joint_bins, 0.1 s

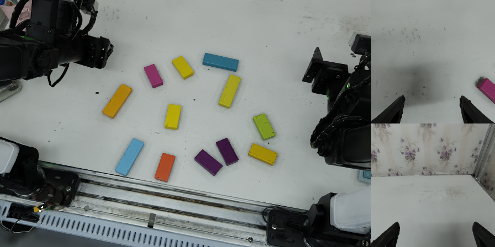R joints -2 89 13 64 3 0, 363 -306 130, 98 -3 -18, -3 -100 0, 91. L joints -11 77 31 0 2 -1, 334 241 86, 69 -13 -71, -17 -99 2, 69. Camera -131 -61 720, 43 8 -90, 18 -98 0

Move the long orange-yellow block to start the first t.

128 128 128 128 128 128 255 124 127 132 113 127 125 170
